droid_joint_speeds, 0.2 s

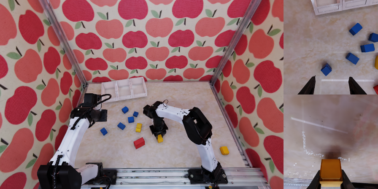R joints 45 122 90 -75 -8 27, 219 -53 37, -31 -10 -95, 28 -96 1, 31. L joints -1 69 62 -54 0 -1, 294 301 185, 49 -1 -87, -1 -100 0, 56. Camera -126 43 883, 64 2 -77, 0 -100 -2

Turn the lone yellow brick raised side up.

[0.00, -0.69, -0.71, 0.87, 0.44, 0.07, 0.80, 0.00, 0.00, 0.00, 0.00, 0.00, 0.00, 0.40]
